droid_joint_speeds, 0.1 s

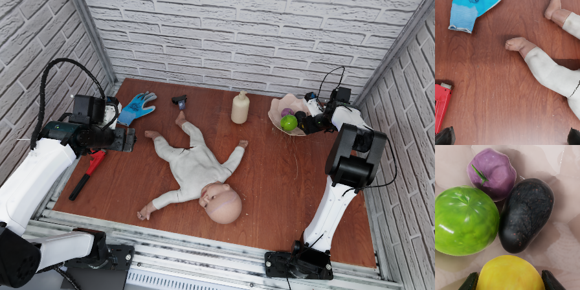R joints -16 124 96 -34 -19 -35, 516 -403 75, 50 18 -85, 38 -93 2, 48. L joints -6 70 63 -48 -1 -1, 316 269 212, 56 -6 -82, -10 -100 0, 89. Camera -118 -47 846, 56 1 -83, 4 -100 2

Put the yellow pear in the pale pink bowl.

[-0.01, 0.06, -0.01, 0.03, -0.03, -0.01, 0.54, 0.00, 0.00, 0.00, 0.00, 0.00, 0.00, 0.00]
